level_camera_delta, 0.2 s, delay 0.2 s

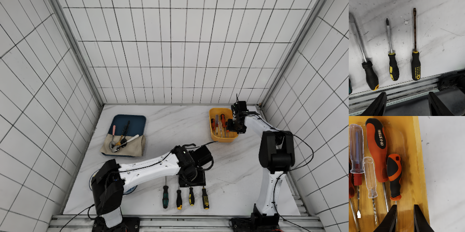R 356 837 613, 5 92 39, 99 1 -17, 23. L 93 767 260, 28 96 -6, 96 -28 -2, 59. Camera 891, 0 76 65, 100 0 0

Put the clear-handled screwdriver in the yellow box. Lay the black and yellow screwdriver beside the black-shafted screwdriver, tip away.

R505490499502503500499 L501492500502500497501
